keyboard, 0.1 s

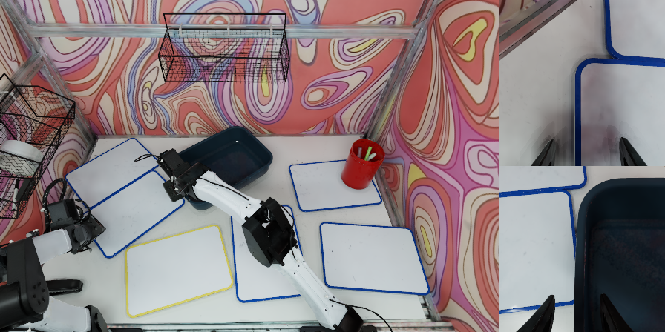R -235 786 553, -36 80 48, 80 0 60, 44. L -509 848 425, -25 83 50, 70 -20 69, 58. Camera 868, 0 77 63, 100 0 0

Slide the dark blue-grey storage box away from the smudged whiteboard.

R> f8 w1 x16
